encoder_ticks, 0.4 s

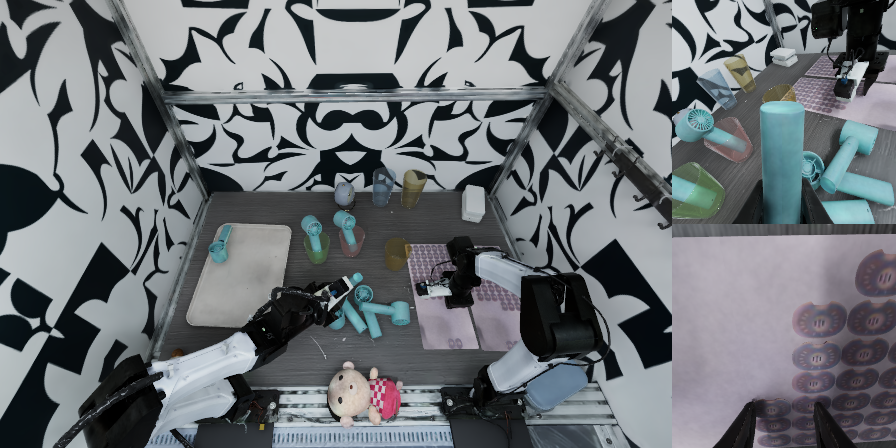R joints 5 95 52 -45 0 -86, 274 -284 19, 4 1 -100, 100 1 4, 39. L joints -50 59 22 22 -1 19, 233 41 179, 64 -72 -28, -77 -56 -31, 22. Camera -119 66 887, 62 -1 -78, -1 -100 0
2105,3128,2643,1540,2050,1067,39,1482,2724,2299,2300,2039,2263,22

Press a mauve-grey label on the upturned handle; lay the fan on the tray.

2105,3133,2646,1512,2053,1067,38,1482,2721,2302,2302,2037,2262,11
